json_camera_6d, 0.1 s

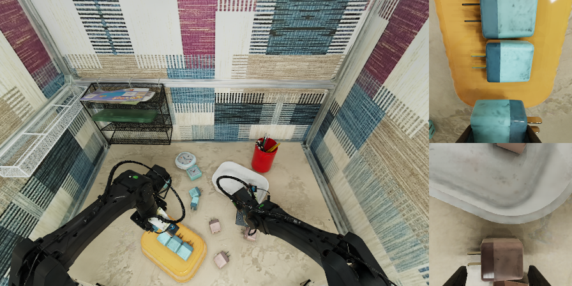R 138 297 798, 7 32 94, 99 10 -10, 55. L -214 277 702, -2 69 72, -55 59 -58, 44. Camera 840, 1 -69 -73
{"right": {"position": [0.138, 0.297, 0.798], "rotation": [0.131, -0.941, 0.313, 0.989, 0.103, -0.104], "gripper": 0.055}, "left": {"position": [-0.214, 0.277, 0.702], "rotation": [0.832, 0.410, -0.373, -0.554, 0.595, -0.583], "gripper": 0.044}}

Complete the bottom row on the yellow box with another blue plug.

{"right": {"position": [0.138, 0.297, 0.798], "rotation": [0.129, -0.940, 0.315, 0.990, 0.102, -0.102], "gripper": 0.059}, "left": {"position": [-0.213, 0.279, 0.702], "rotation": [0.833, 0.405, -0.376, -0.552, 0.591, -0.588], "gripper": 0.000}}
